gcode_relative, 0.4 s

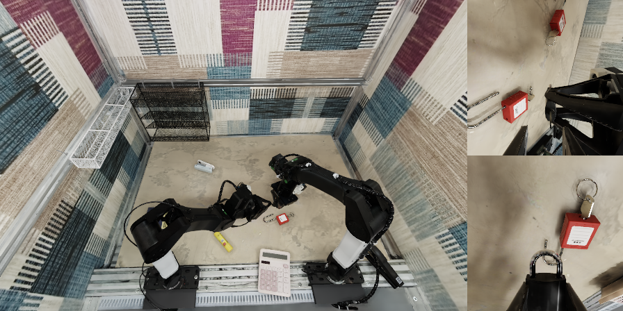R 254 -125 94, -10 14 -98, -90 -42 4, 32. L 238 -71 108, 34 -80 -49, 20 -45 87, 32. Camera -118 64 884, 63 0 -77, -3 -100 -2

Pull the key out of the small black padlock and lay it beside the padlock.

T1 G91 G1 X0.4 Y-0.3 Z0.6 A-0.1 B-0.1 C0.1 S18.2
T2 G91 G1 X-0.1 Y0.1 Z-0.2 A0.2 B-0.2 C-0.1 S32.4
